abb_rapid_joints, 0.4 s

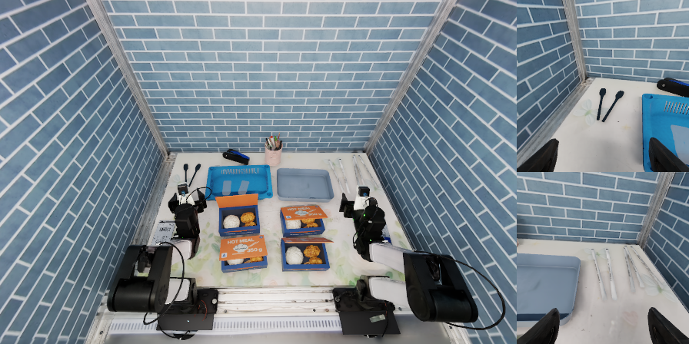R joints -2 71 11 50 6 -6, 346 -336 152, 97 -15 -18, -12 -98 14, 80. L joints -2 77 14 55 -20 1, 359 348 163, 94 30 -14, 30 -95 -6, 80. Camera -131 69 876, 64 -1 -76, -1 -100 1
T_ROB_R: MoveAbsJ [-2.0,71.2,11.3,49.6,5.9,-6.4], vmax, fine, tool0;
T_ROB_R: g_MoveTo 79.5;
T_ROB_L: MoveAbsJ [-2.1,76.7,14.2,54.7,-20.3,0.8], vmax, fine, tool0;
T_ROB_L: g_MoveTo 79.6;

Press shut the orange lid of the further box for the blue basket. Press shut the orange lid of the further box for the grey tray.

T_ROB_R: MoveAbsJ [-5.6,58.7,19.3,18.2,-14.5,-21.5], vmax, fine, tool0;
T_ROB_R: g_MoveTo 64.4;
T_ROB_L: MoveAbsJ [2.4,68.6,23.2,28.7,0.9,13.3], vmax, fine, tool0;
T_ROB_L: g_MoveTo 65.7;
